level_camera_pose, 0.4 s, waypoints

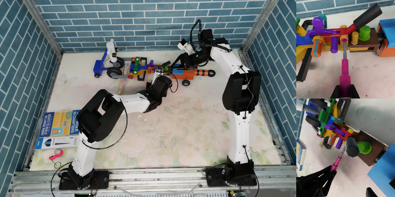R 130 703 601, -77 64 10, 62 68 39, 55. L 37 761 549, 8 51 86, 99 5 -12, 14. Camera 833, -1 86 51, 100 1 0
R533676400423564510562568539055 L509690387508551586599505488014

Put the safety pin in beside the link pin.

R533676400423563510562568539055 L509689388508551586599505488000
